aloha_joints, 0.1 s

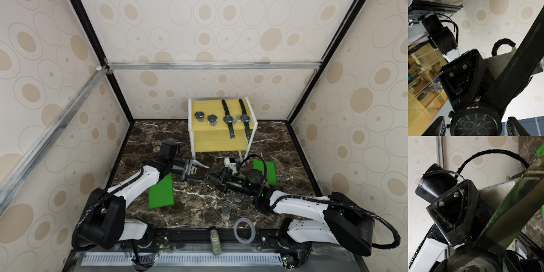R joints 52 73 24 48 -20 90, 199 27 231, 33 94 -2, -3 -2 -100, 44. L joints -21 77 44 -8 78 -109, 208 47 229, -20 -97 -13, 84 -24 48, 55. Camera -119 53 876, 64 0 -77, 0 -100 1
[-0.372, 1.347, 0.766, -0.144, 1.362, -1.902, 0.59, 0.902, 1.268, 0.422, 0.830, -0.344, 1.570, 0.47]

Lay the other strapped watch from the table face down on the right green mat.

[-0.350, 1.348, 0.788, -0.243, 1.373, -1.820, 0.58, 0.891, 1.239, 0.404, 0.818, -0.355, 1.569, 0.41]
